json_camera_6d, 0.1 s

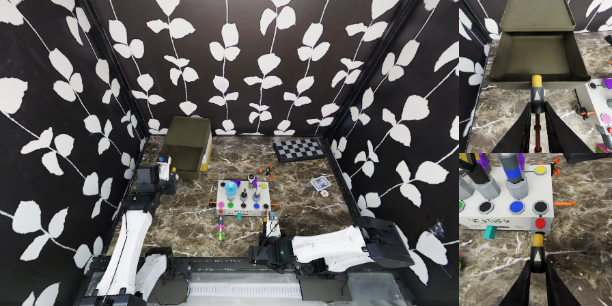R 157 321 791, -4 -14 99, 100 3 5, 21. L -244 106 774, 5 -15 99, 100 9 -4, 21. Camera 886, 1 -63 -77
{"right": {"position": [0.157, 0.321, 0.791], "rotation": [0.037, -0.990, -0.139, 0.998, 0.031, 0.049], "gripper": 0.021}, "left": {"position": [-0.244, 0.106, 0.774], "rotation": [0.079, -0.984, -0.159, 0.995, 0.086, -0.040], "gripper": 0.021}}

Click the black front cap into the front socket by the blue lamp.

{"right": {"position": [0.160, 0.322, 0.794], "rotation": [0.033, -0.990, -0.135, 0.998, 0.027, 0.051], "gripper": 0.011}, "left": {"position": [-0.243, 0.135, 0.783], "rotation": [0.082, -0.995, -0.050, 0.995, 0.085, -0.053], "gripper": 0.006}}
